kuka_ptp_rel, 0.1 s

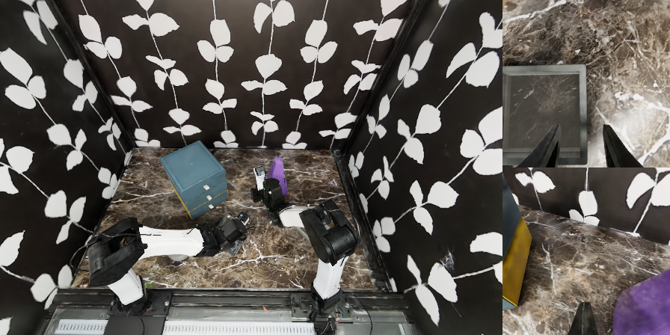R joints 28 105 47 37 3 1, 442 -86 118, 85 37 -37, 40 -92 0, 0. L joints -60 98 50 -12 -16 -21, 222 -8 43, 45 -29 -85, -57 -82 -2, 42. Camera -124 -57 904, 64 -1 -77, 1 -100 2

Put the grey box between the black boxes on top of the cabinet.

R: GRIP(0.4)
L: PTP_REL {A1 -0.15, A2 1.07, A3 -0.76, A4 1.44, A5 -0.13, A6 -0.02}
L: GRIP(43.1)
